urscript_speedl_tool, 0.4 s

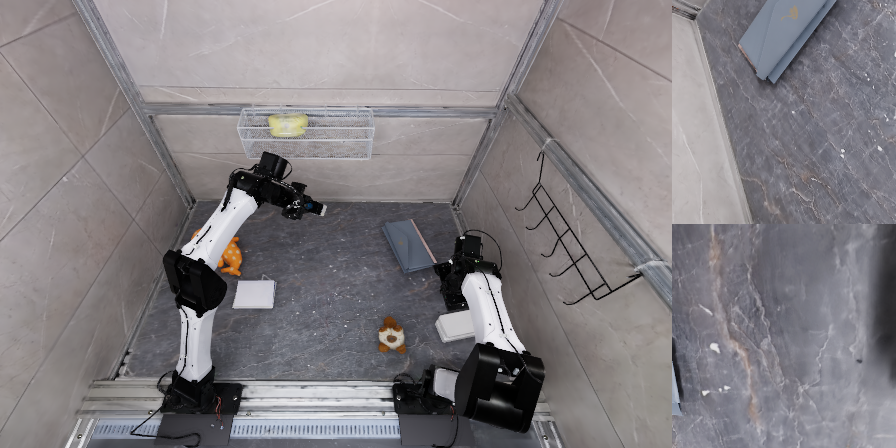R 338 764 404, 12 94 33, 18 30 -94, 81. L -53 618 590, 73 64 24, -31 63 -71, 0. Camera 894, 1 76 65, 100 -1 0

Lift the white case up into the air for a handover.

speedl(in_tool([0.012, 0.075, -0.042, -0.32, 0.14, -0.09]), a=5) # right
rq_move(5) # right
speedl(in_tool([0.000, -0.001, -0.001, 0.00, 0.00, 0.00]), a=5) # left
rq_move(255) # left
